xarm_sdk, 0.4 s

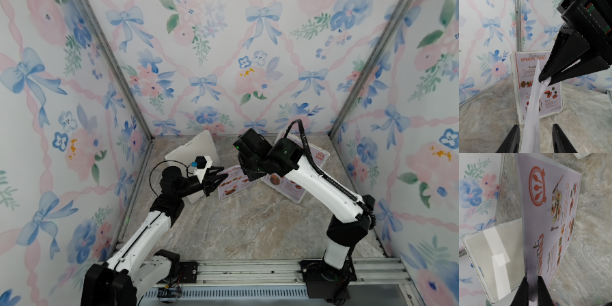R 295 14 320, 55 25 -80, -72 -34 -60, 8. L 274 96 297, 44 -90 -4, -90 -44 6, 32. Camera -116 64 885, 64 1 -77, -1 -100 -2
right.set_servo_cartesian([294.7, 14.0, 319.7, -143.1, -0.5, -65.2])
right.set_gripper_position(75)
left.set_servo_cartesian([274.4, 95.9, 297.1, 125.5, -86.1, -9.4])
left.set_gripper_position(296)

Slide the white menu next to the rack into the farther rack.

right.set_gripper_position(0)
left.set_servo_cartesian([280.5, 84.8, 310.7, 122.2, -88.8, -7.2])
left.set_gripper_position(292)
